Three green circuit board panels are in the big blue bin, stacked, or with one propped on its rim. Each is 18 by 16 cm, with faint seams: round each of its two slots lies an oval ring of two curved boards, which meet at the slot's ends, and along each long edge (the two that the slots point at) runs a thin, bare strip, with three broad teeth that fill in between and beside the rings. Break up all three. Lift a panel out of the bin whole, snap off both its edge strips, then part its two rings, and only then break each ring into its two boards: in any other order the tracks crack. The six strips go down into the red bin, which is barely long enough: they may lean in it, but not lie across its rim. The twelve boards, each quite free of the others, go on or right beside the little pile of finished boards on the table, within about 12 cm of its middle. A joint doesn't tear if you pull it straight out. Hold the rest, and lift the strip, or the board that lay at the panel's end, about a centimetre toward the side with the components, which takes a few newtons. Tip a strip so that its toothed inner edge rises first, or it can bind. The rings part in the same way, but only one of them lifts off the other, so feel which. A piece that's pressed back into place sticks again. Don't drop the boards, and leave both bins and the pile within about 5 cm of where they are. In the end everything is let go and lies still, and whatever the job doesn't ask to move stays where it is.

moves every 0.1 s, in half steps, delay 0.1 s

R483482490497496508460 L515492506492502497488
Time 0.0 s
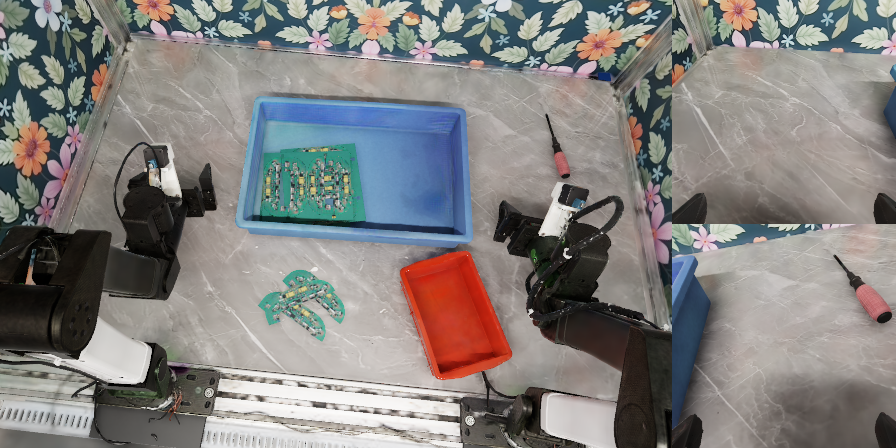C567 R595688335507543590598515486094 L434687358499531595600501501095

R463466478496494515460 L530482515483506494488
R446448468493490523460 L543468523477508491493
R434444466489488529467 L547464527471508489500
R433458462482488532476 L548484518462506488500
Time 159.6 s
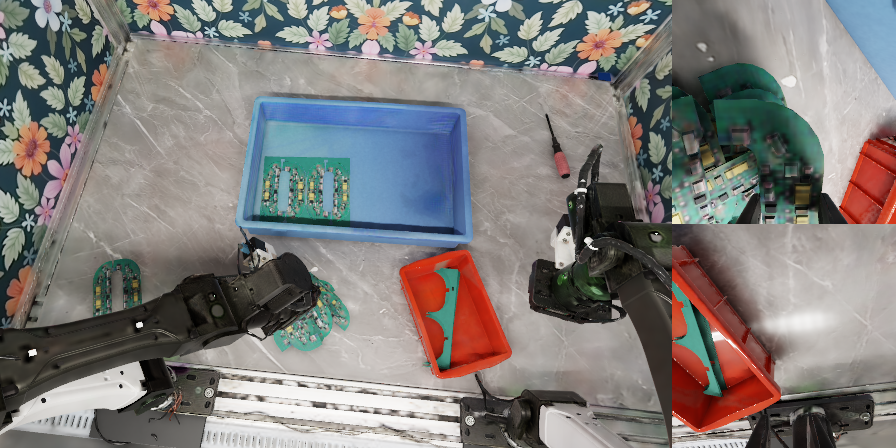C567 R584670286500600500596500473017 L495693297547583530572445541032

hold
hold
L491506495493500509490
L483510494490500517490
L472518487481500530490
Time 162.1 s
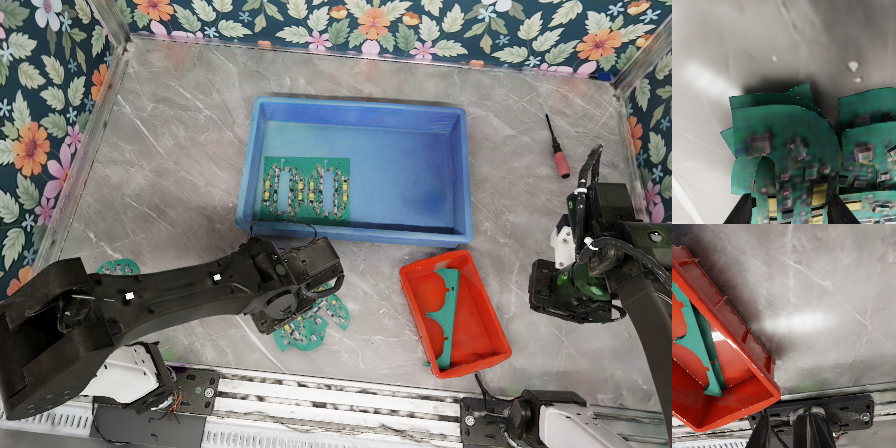C567 R584670286500600500596500473017 L482702291498600501587501550043

L440450505500506500500
L421462509502510498505
L406486505500514502505
L401502500498518504500
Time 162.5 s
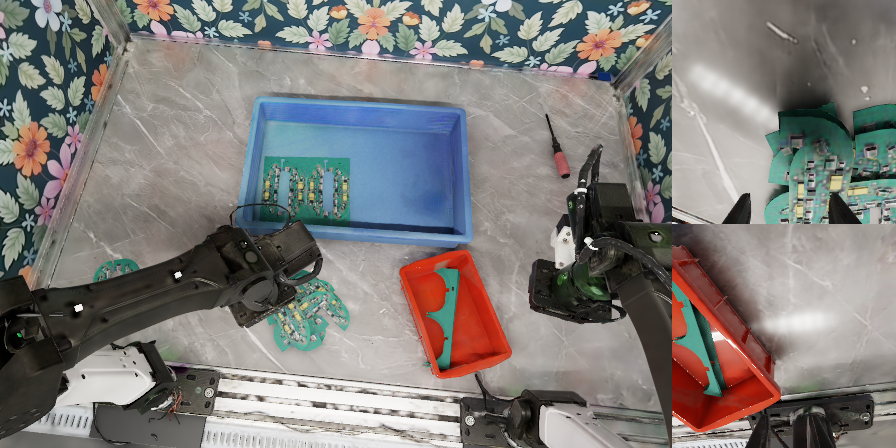C567 R584670286500600500596500473017 L471696294500600502587499550047

L407506501498520502500
L412502504500522500500
L414502506500524500500
L414502506500526500500
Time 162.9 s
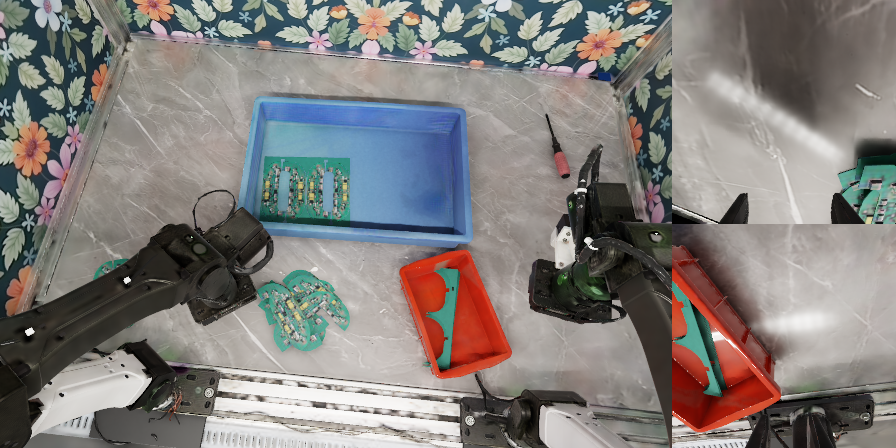C567 R584670286500600500596500473017 L456697295499600500589501546047

L414504506500528500500
L416504506502528500500
L416504506502530500500
L416506506502530500500
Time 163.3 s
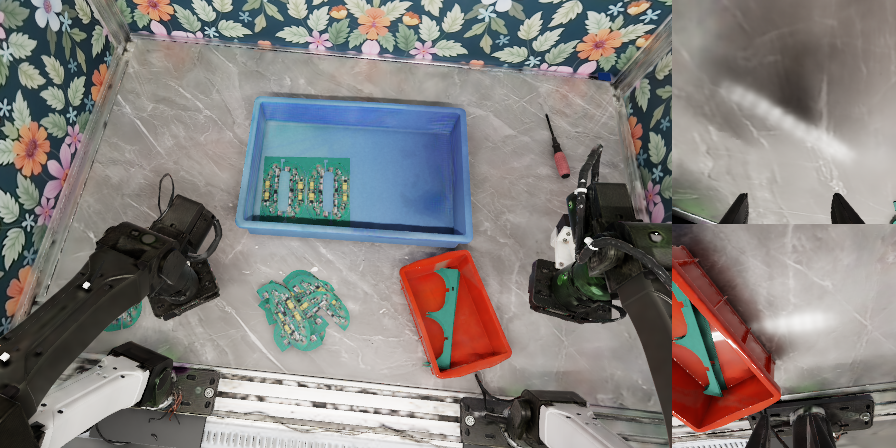C567 R584670286500600500596500473017 L441697296499600499591501542047

L416506508502532500500
L417506510502532500500
L419504512504534500500
L419506514504534500500
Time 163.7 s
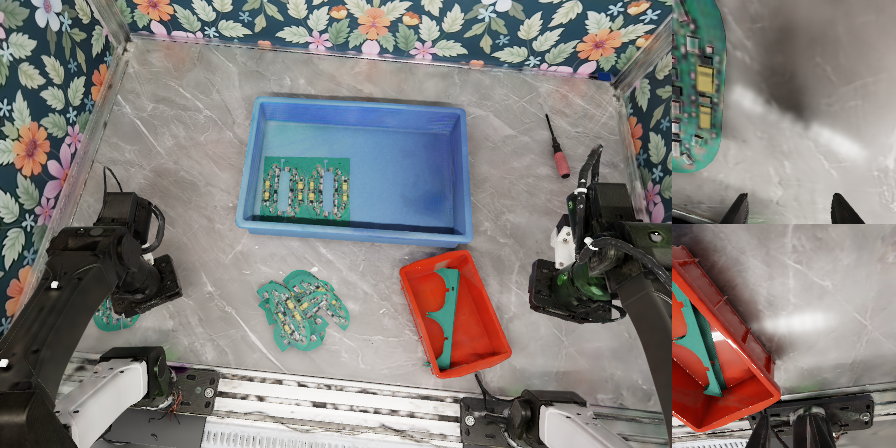C567 R584670286500600500596500473017 L426698296500600497593501537047

L418504522506534499500
L413502530508534501500
L414496538512532503500
L436494540515528504500
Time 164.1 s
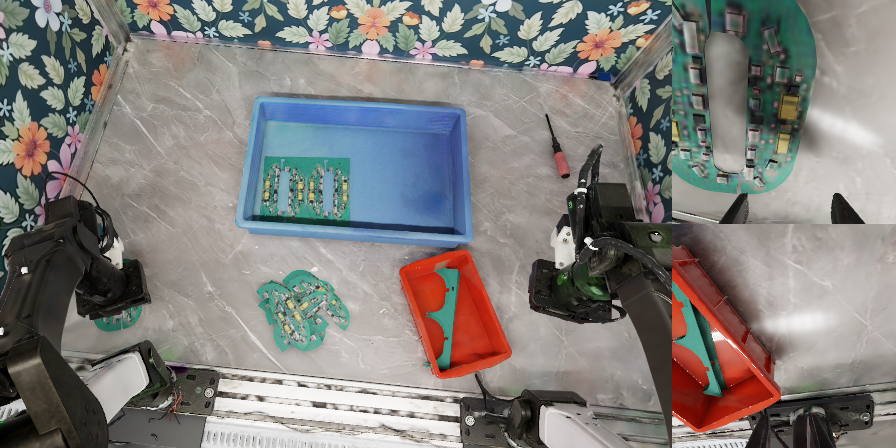C567 R584670286500600500596500473017 L414700295503600493596499530047

L444496537515524506500
L449498532513520505500
L447500530511516505500
L451498530511514507500
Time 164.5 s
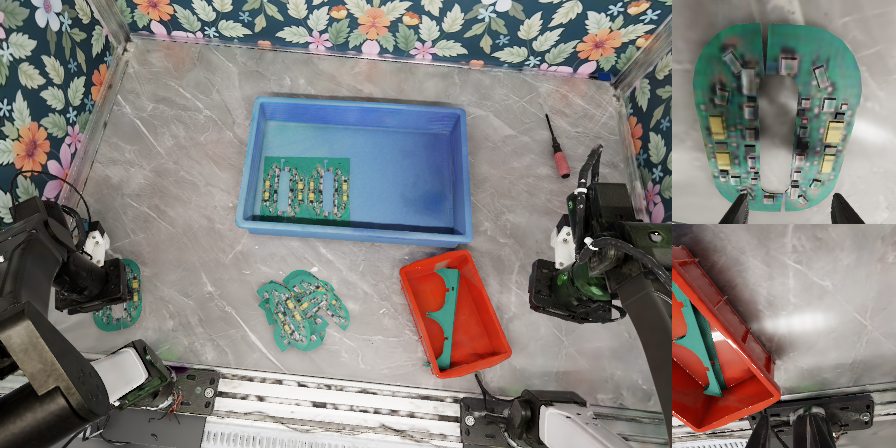C567 R584670286500600500596500473017 L407700296503600494597498522047

L459498531513512507500
L463496529513510507500
L469496528511508507500
L473498527511506507500
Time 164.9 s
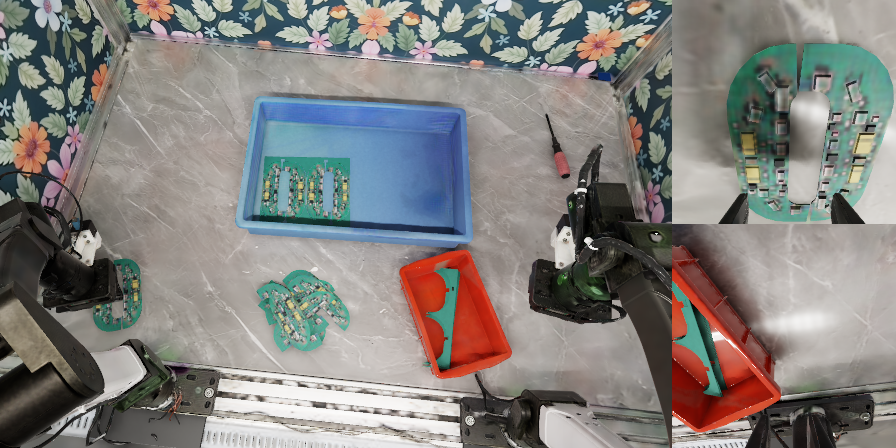C567 R584670286500600500596500473017 L403701297503600495598498518047

L475502525511504507500
L473506523509504507500
L475508523509502505500
L479504523509502505500
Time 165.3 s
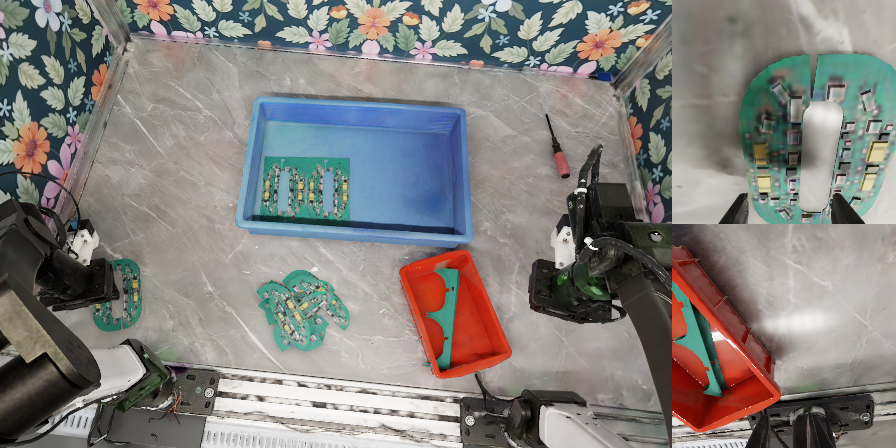C567 R584670286500600500596500473017 L401703298503600495599497517047

L480498522511502507500
L482494522511502507500
L484494522509502507500
L486494520509500507500
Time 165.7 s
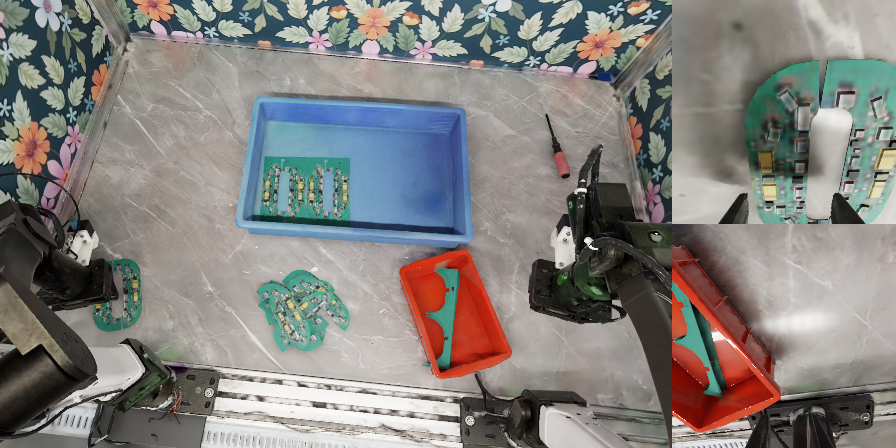C567 R584670286500600500596500473017 L400703298503600495599498516047

L486494520509500507500
L488494520509500505500
L492494515507500505500
L495496511
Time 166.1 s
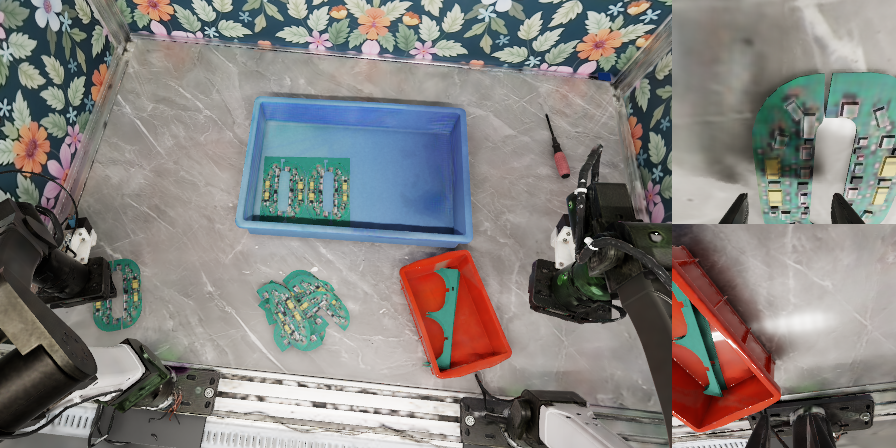C567 R584670286500600500596500473017 L399703300501600498599499516047

L499498506
hold
hold
hold
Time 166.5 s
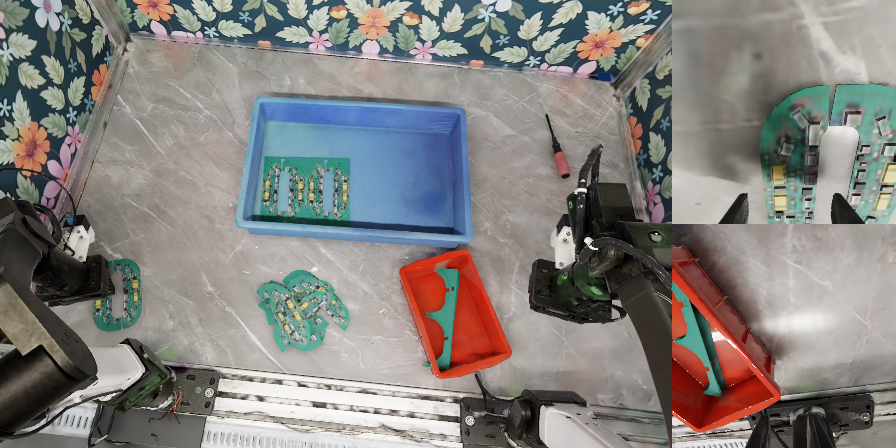C567 R584670286500600500596500473017 L398703300500600499599500516047

hold
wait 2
L503508494
L505518487
L505516487
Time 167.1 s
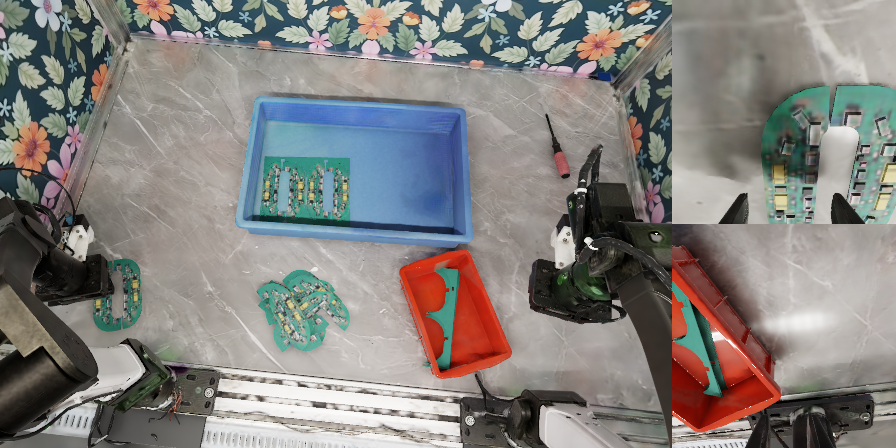C567 R584670286500600500596500473017 L398703301499600500599501516047

L507516487
L505516491
L505522491
L507528489
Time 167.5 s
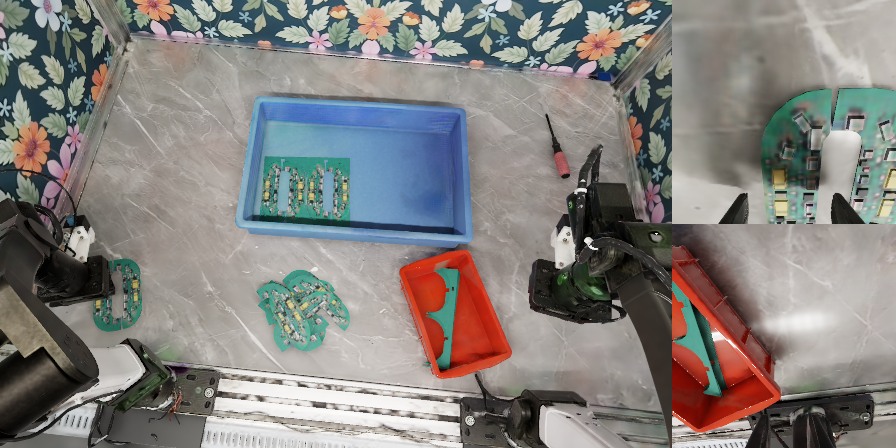C567 R584670286500600500596500473017 L398704301499600501599501516047

L507532487
L507526489496502496500
L507522489495502495500
L507518489495502495478
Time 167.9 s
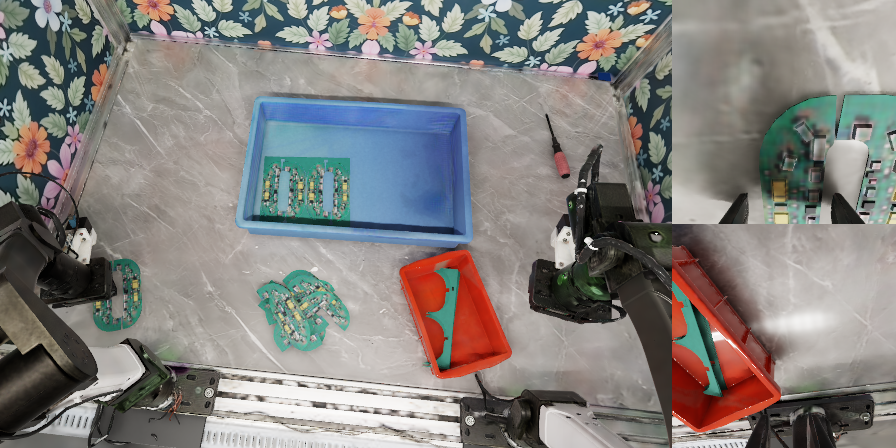C567 R584670286500600500596500473017 L398706301498600501599501516047

L509516487495502495478
L508516485495500495487
L508516485493500495493
L508514485493500495493
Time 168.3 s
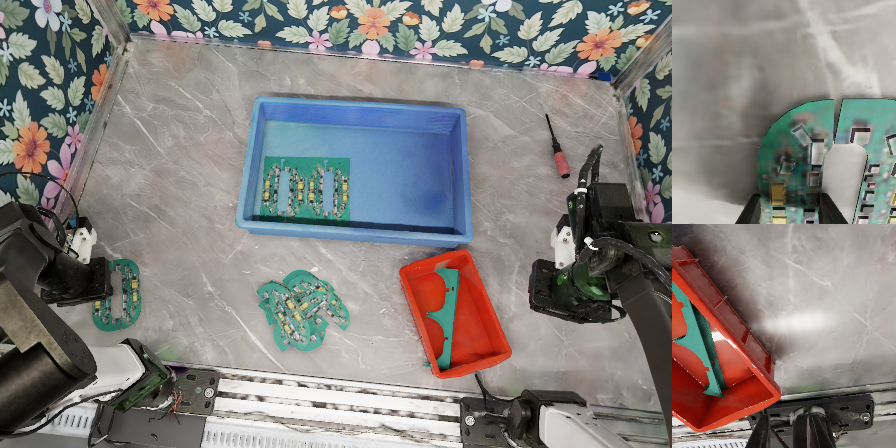C567 R584670286500600500596500473017 L398706301499600502599501516032

L508514485494500497493
L509502487494500497490
L507488487493500495490
L507468489493500495490
L507448489494500497490
L502438498
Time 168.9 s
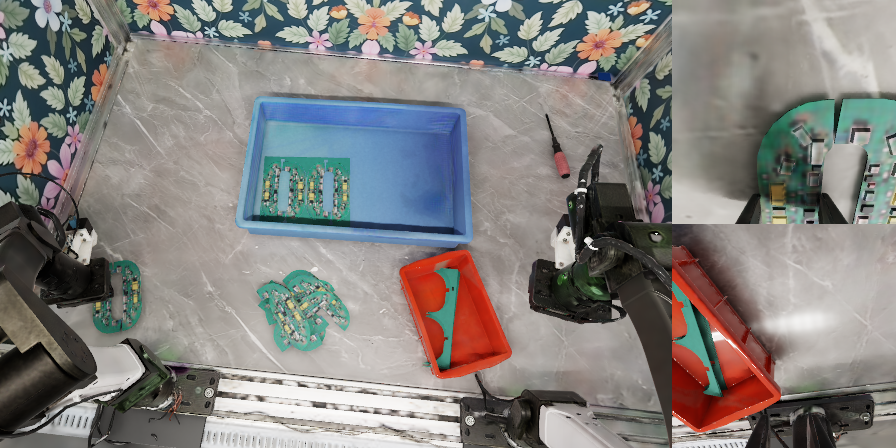C567 R584670286500600500596500473017 L399704300501600499599500516032

L500440498
L503460494
L505478491
L505488491
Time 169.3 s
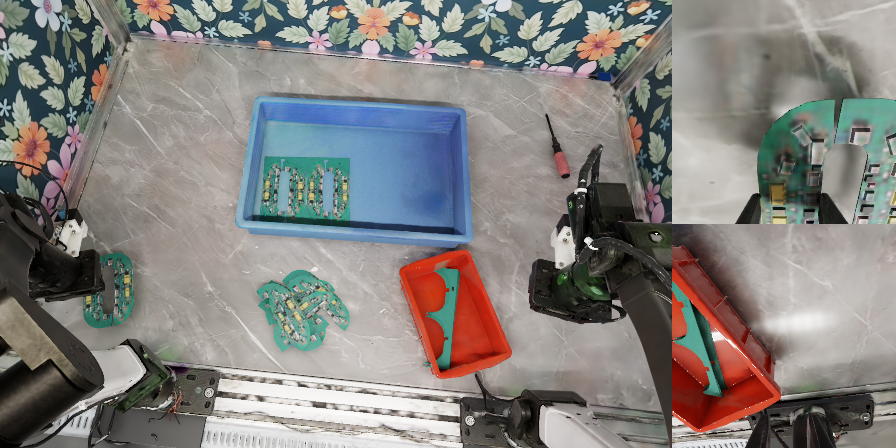C567 R584670286500600500596500473017 L399697300500600499599500516032

L502488496
L500488498
L498488500
L498488500
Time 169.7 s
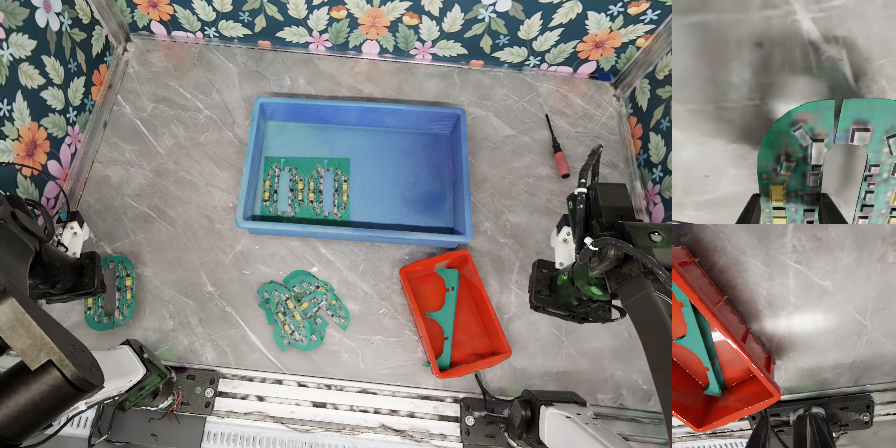C567 R584670286500600500596500473017 L399697300501600498599499516032

L498492500
hold
hold
hold
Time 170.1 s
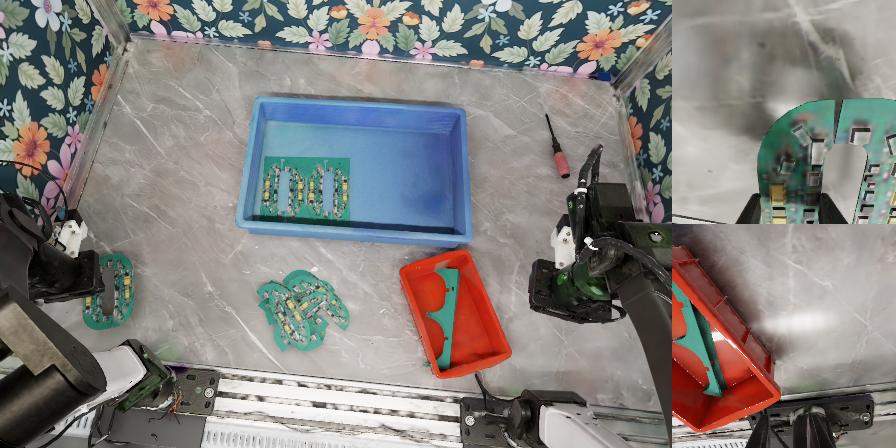C567 R584670286500600500596500473017 L399696300501600499599499516032

hold
L525498507498496504490
L554496514495488511490
L580494515494482515490
L589498506490472515490
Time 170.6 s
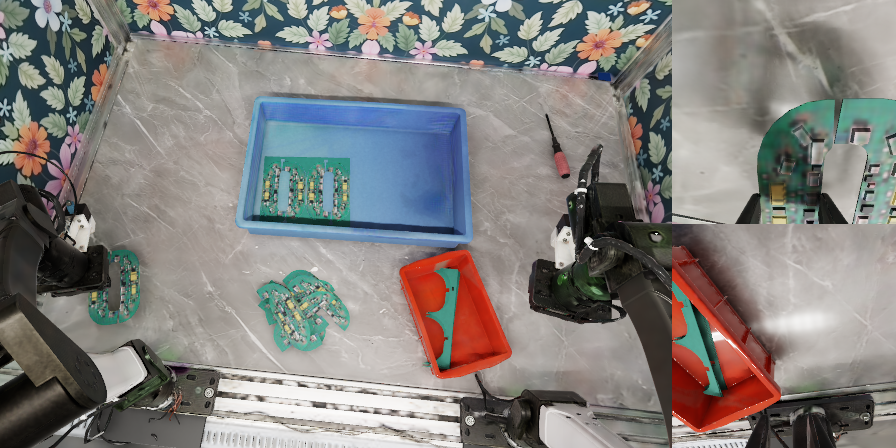C567 R584670286500600500596500473017 L406694304496600500599504513032

L586504492486462516490
L557508485487462512490
L552506478488460514490
L555506475488460518490
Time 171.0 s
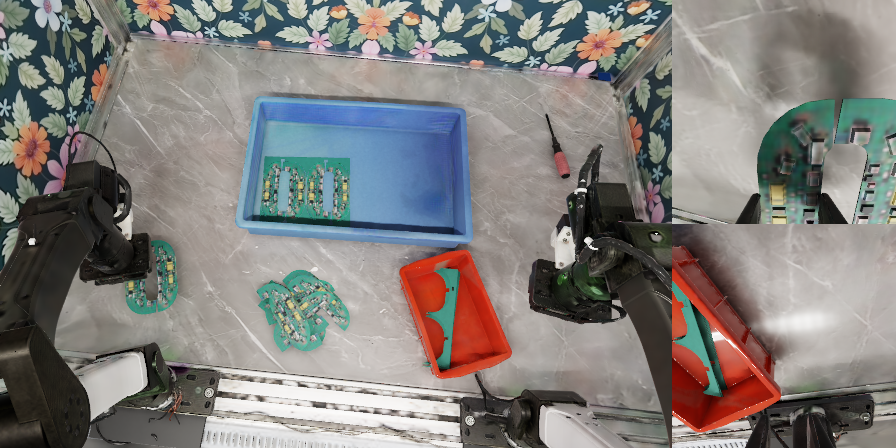C567 R584670286500600500596500473017 L418693305491599496597510523032

L576504475486464520490
L552504478490466517490
L548500476490462519490
L552498476490460521490
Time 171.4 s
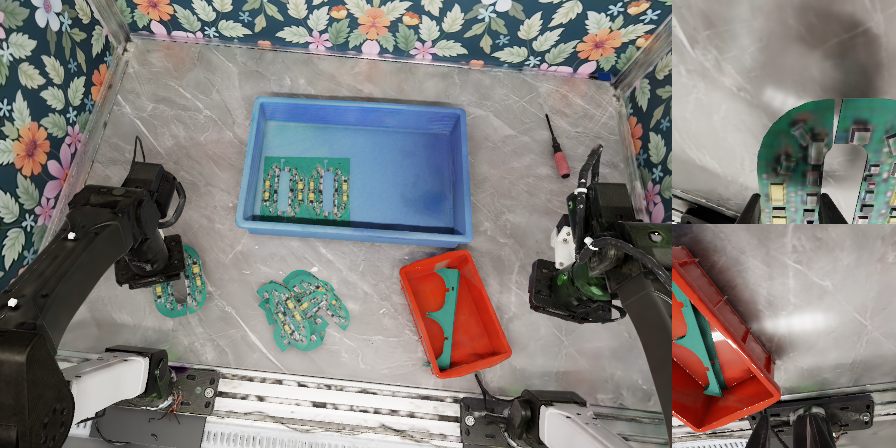C567 R584670286500600500596500473017 L430693303485598490594517531032

L569496472489464523490
L549500474490468519490
L545498471492464521490
L553498470490464521490
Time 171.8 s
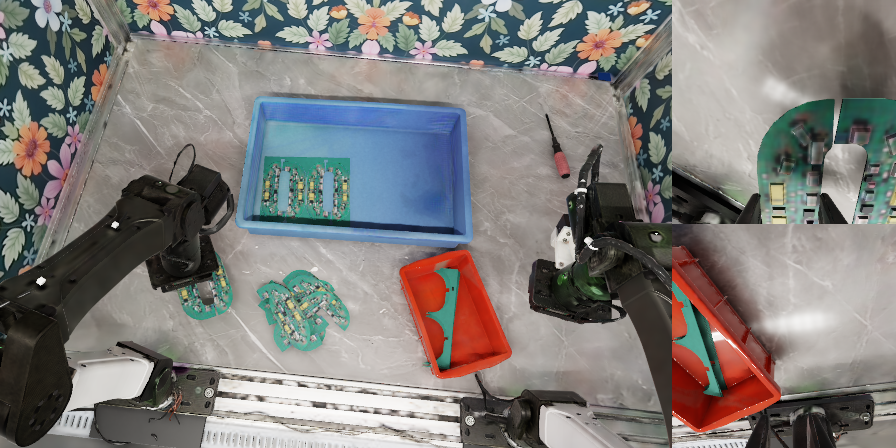C567 R584670286500600500596500473017 L441692301478597486589525539032

L570496466489466523490
L553498470488468520490
L548498462488466520490
L551496456486464522490
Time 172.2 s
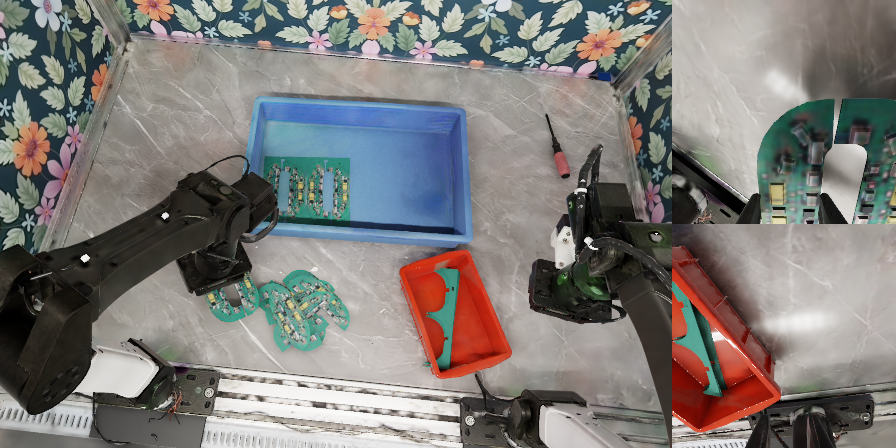C567 R584670286500600500596500473017 L453692299473595482583532546032

L564496448485466526490
L547498456486472522490
L538496447487468524490
L537492437485468526490
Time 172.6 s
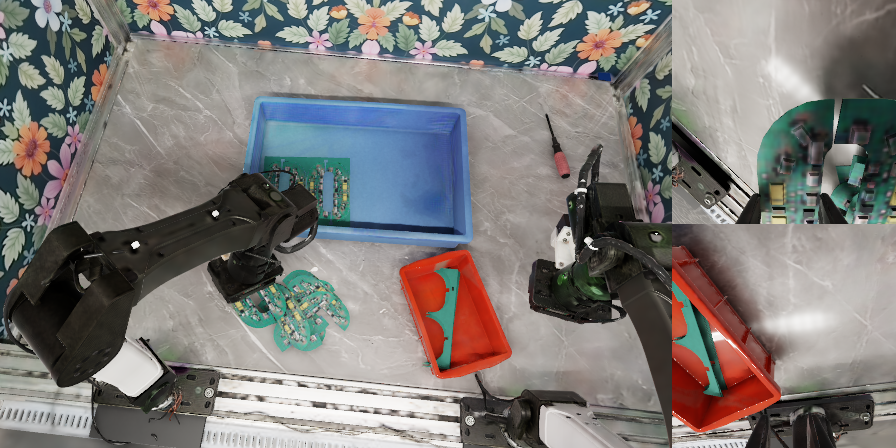C567 R584670286500600500596500473017 L464691295470592477576538553032

L550490430483468528490
L535494439485474524490
L527498438485470526490
L527502436485470528490
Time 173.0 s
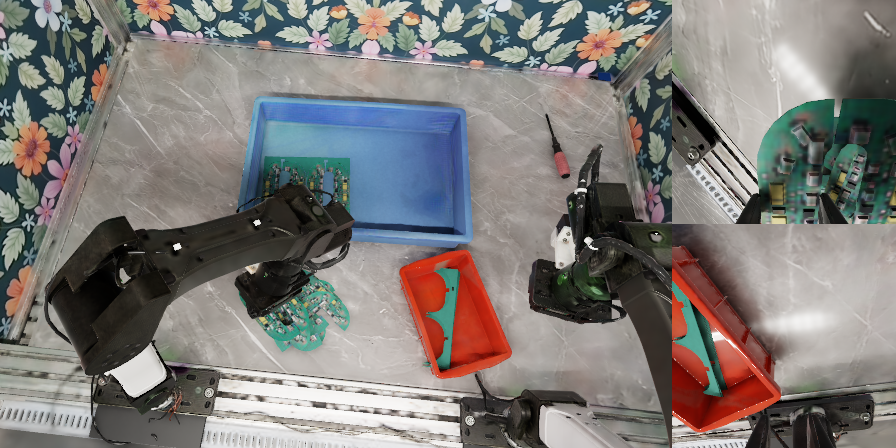C567 R584670286500600500596500473017 L474691289467590471569544558032

L518516448487476526490
L505528459488482522490
L487536473490484517490
L484542482492488515490
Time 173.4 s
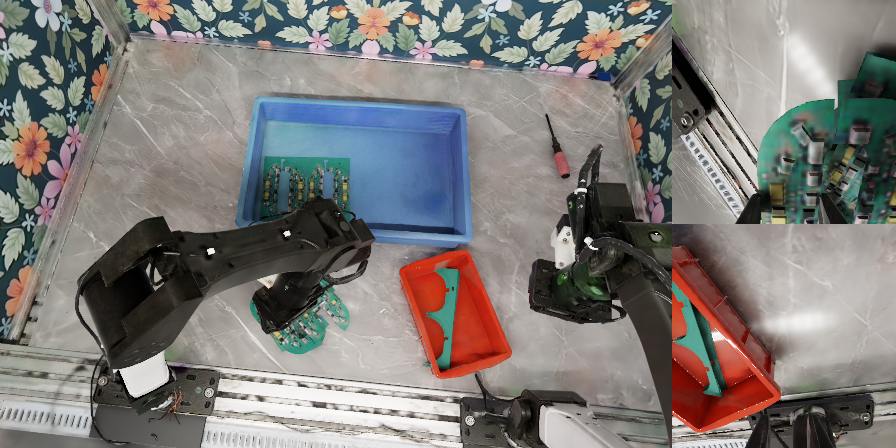C567 R584670286500600500596500473017 L478693284464587466563549560032

L482544484494492515490
L482542486493492513490
L482532486493494513490
L482526488493494511490
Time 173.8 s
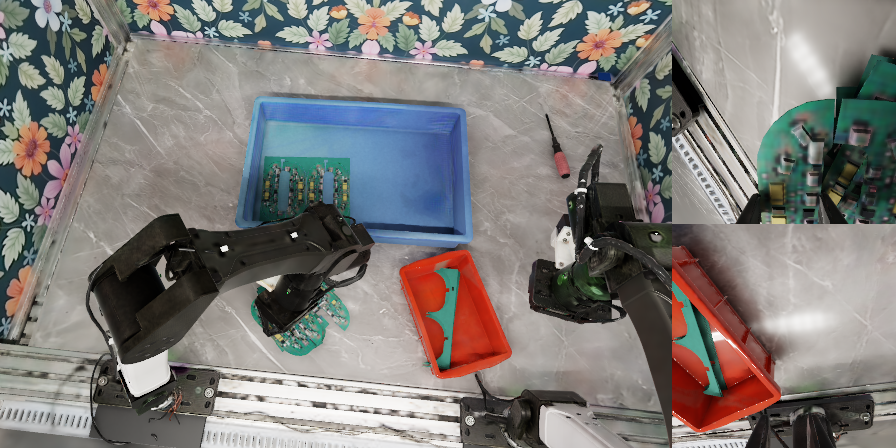C567 R584670286500600500596500473017 L478698284463586465561550561032

L482508486493494511490
L478492484493494513490
L478480484493494513490
L478470484493494513490
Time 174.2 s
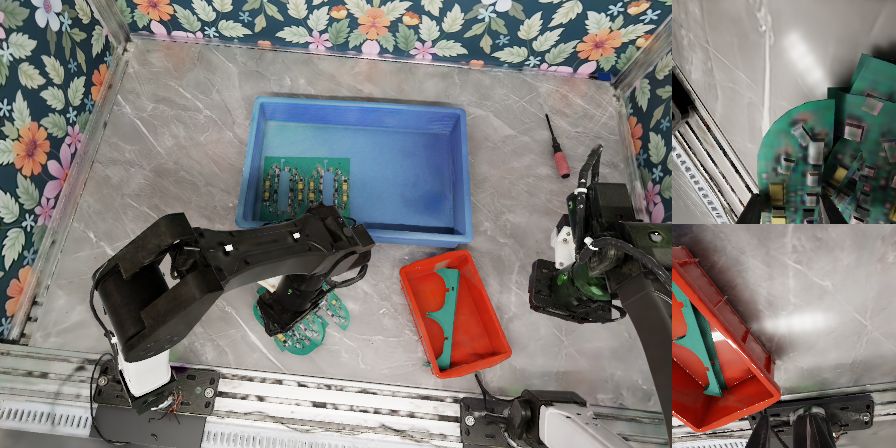C567 R584670286500600500596500473017 L479698284464587465561550561032

L478462484493494513490
L478456484493494511490
L478464484493494513490
L478474484493494513490
